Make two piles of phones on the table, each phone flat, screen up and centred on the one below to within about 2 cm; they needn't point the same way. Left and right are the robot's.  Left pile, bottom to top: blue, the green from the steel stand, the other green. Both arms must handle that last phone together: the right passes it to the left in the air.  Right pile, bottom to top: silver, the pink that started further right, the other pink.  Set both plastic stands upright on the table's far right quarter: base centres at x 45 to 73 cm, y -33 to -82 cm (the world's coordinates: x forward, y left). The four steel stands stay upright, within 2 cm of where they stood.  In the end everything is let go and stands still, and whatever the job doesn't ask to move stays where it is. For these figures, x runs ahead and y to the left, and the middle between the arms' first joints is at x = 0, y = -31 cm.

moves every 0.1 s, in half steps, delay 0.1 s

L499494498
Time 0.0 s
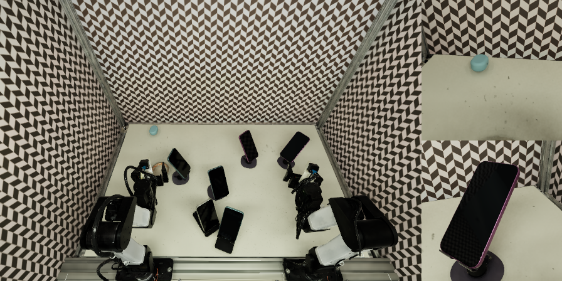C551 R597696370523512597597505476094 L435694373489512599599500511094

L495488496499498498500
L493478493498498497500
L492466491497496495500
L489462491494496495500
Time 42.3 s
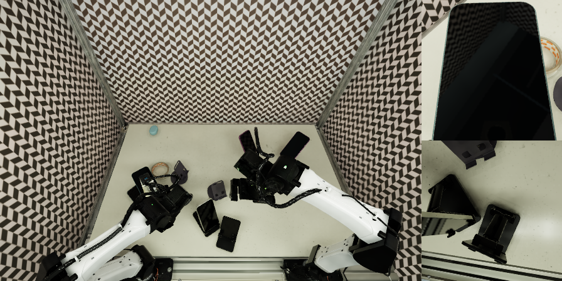C551 R527673324477595520597522503093 L440689336452558566581502558071

R430514504557478502500 L450612527488484489490
R427510504558478504500 L462604526489486488490
R427508504558476504500 L483578524492494488490
R428506501558476504500 L493558522495498489490
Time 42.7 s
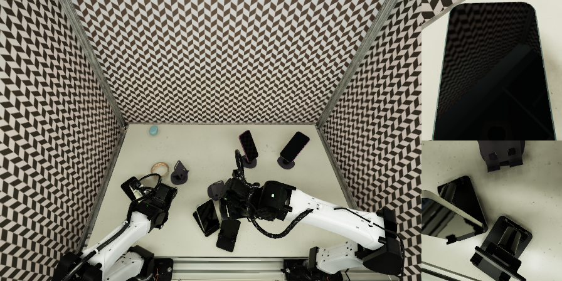C551 R518679318476590536596517524093 L428706337443562554571503571071

R427502499559476505500 L506534515496504491490
R424502496558476506500 L510522510495506493490
R431504499554478504500 L511520505492508496490
R435504501548482503500 L509522499489506495490
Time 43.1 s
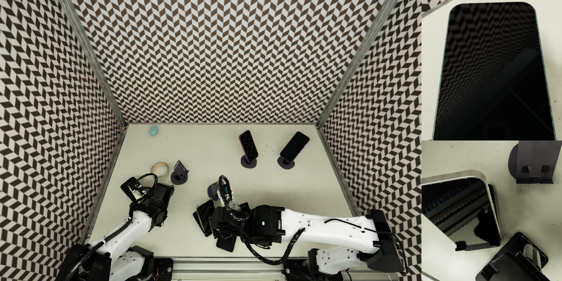C551 R509683313468580550590508543093 L427709340444562555569499572071

R448500509541488503500 L508522497488506496490
R457496512532492505500 L507522495486506497490
R471490518525498505500 L504520495489506498490
R479488519518502505500 L504512495492504498490
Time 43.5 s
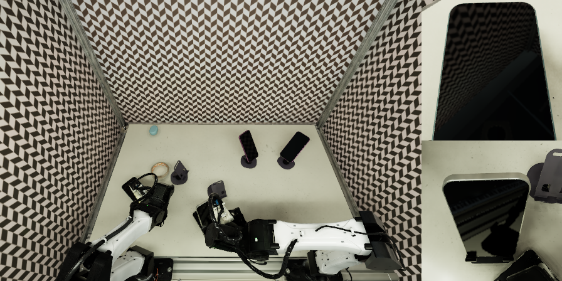C551 R504685310463573558585502552093 L428711340445564554570500571071

R483492517514502503500 L502506496
R486496515513502501500
R486498515510502500500
R487498514510504500500
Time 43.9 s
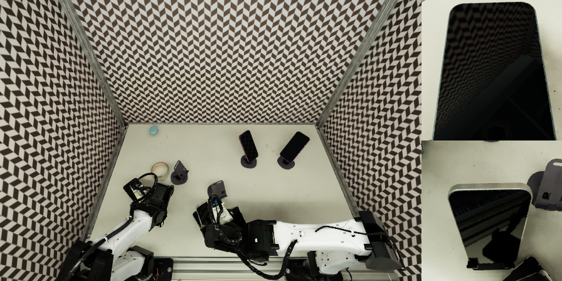C551 R503684311462571560585501552093 L428712339447566554571500570071

R489498512508502502500
R491494508507502503500
R495492506
R499496503
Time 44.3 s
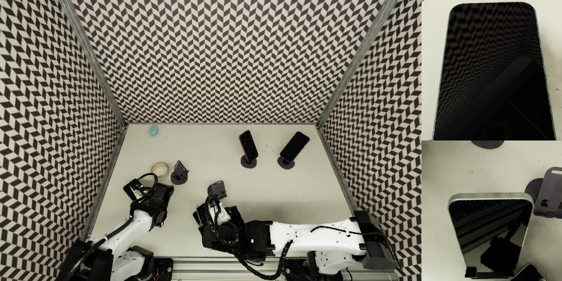C551 R501684312463568563586499551093 L428712339447566553571501570071

R500498500
hold
hold
R494512509 L499508503
R486522519497498499500 L499518503
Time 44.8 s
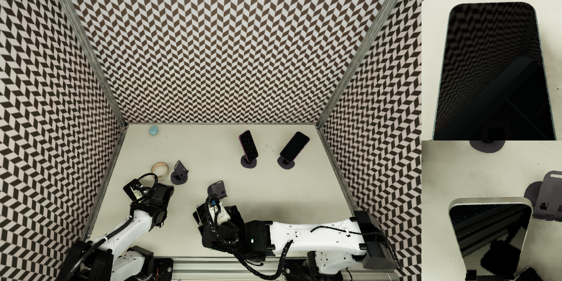C551 R501684313463567564586499551093 L428712339447566553571502570071

R476540536496496501500 L499532503
R470554548493494500500 L500540500
R466558545493494500500 L498538501
R460552537492492503500 L502530506506500498490
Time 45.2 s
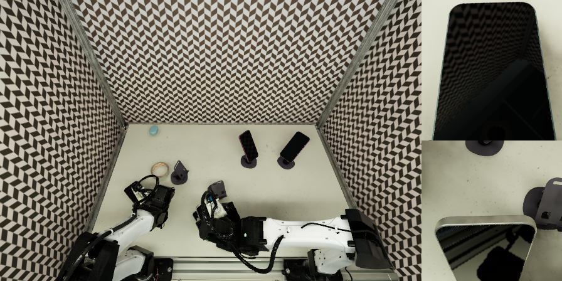C551 R499689319464568564586498550093 L428717338446567551571504570071

R463538523493490505500 L501516509509500499490
R471530518493492505500 L501510509509500499490
R480520509493492505500 L501504504506500498490
R485516506493494505500 L499504503
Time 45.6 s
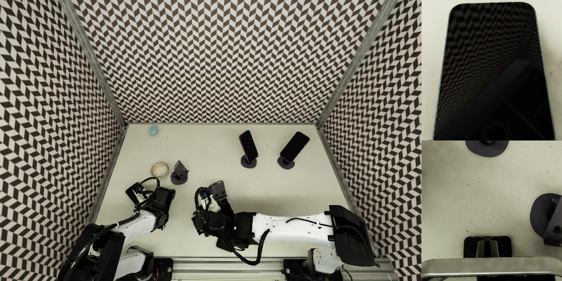C551 R494695324463568563585498552093 L428720339446566552571502570071

R491512501495496503500
R494512499494496502500
R496512498494496502500 L499504498503500501523
R498514497493496500500 L498504497503500501523
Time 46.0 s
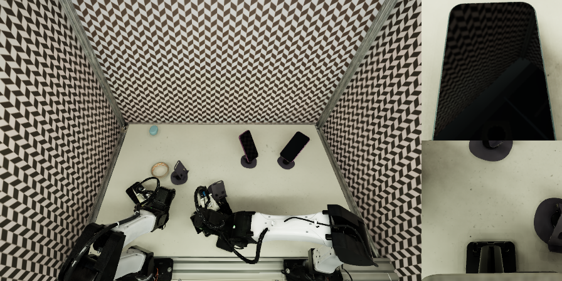C551 R493695324461567563585499553093 L428720340447566553571501570074

R499514498493496500500 L498504497500500500517
R499512498 L495504493
R499508498 L497502495
R499504498 L497504495
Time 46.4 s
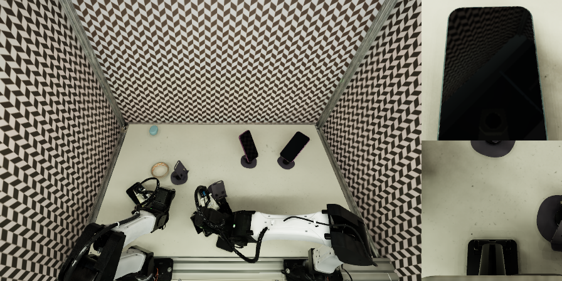C551 R493696324461569561584501554093 L428720340447565554571500570093

L498502494
L499502496
R501498502500502500463 L498492497
R501498502502502499463 L499484498
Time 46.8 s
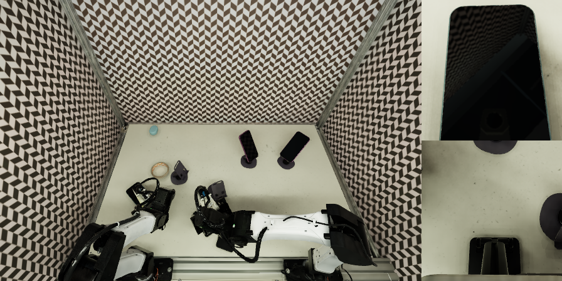C551 R493697324460569560584501554085 L428720339447566554571501570093

R501498502501502502480 L497462499
R500498500500502500487 L495446503
R499486503500502500487 L474428508
R498476504502500499487 L455422509
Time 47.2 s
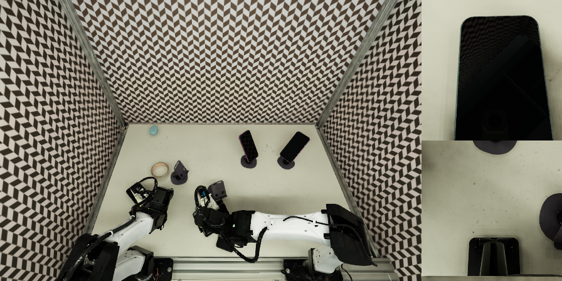C551 R493697324460569560584501554071 L427715339446565553571500571093

R497458507 L448430502
R494440509 L456436503492510498500
R498422521498502501490 L477454509493514497500
R500412529495504503490 L492466513495514496500
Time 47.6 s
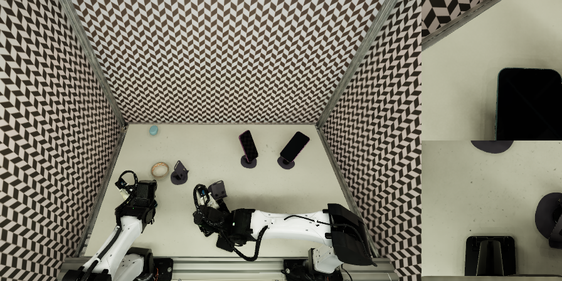C551 R493694324462571560584499554071 L416705338442564551566501575093

R518416541488508504490 L507480514497514495500
R533424548483508500490 L511482516499512496500
R547432550476508497490 L512480518504510495500
R552434551471508496490 L511480519507508495500
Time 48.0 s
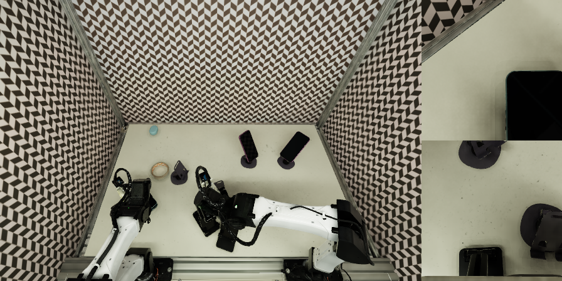C551 R496686332466575557587502549071 L415704337444566550569505572093

R558442550468508495490 L511478519508506494500
R562456545467508494490 L511478519508506494500
R572482538462508490490 L509480516507504495500
R579500533457508486490 L505488511505502497500
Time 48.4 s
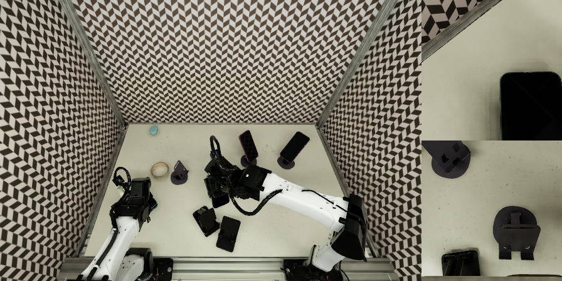C551 R506677344472583549591508540071 L415702339445566552571503571093

R591518527452510487490 L503496505
R598528522448512487490
R605544505448512487490
R606554492446510489490
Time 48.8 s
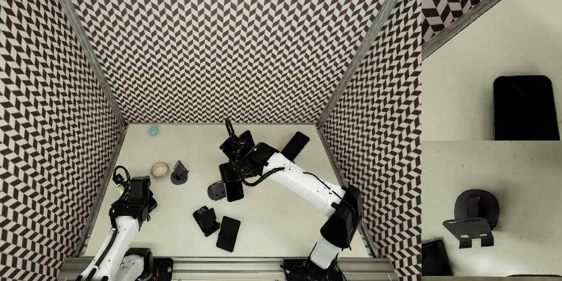C551 R521682353483593531596509527071 L416701340447566553571501570093

R608566477446510489490
R610580466443510488490
R612594454442510486490
R610596448442508486490
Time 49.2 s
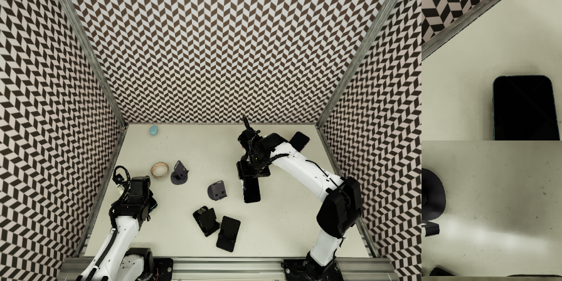C551 R538691356490599513599508515071 L416701340447566553571501570093

R609592447443508488490
R606588446444510490490
R596576449448510492490
R584566449454508493490
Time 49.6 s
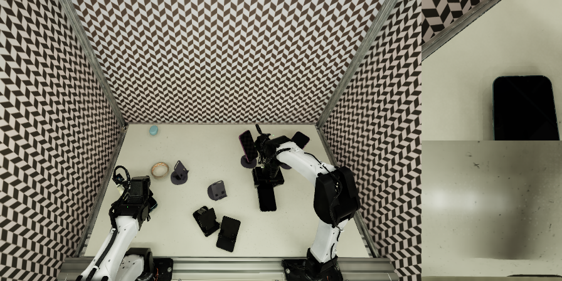C551 R559710352499599486600502503071 L416701340447566553571501570093

R558542453463502496490
R538526457469500497490
R518506463477498499490
R507498464481496501490
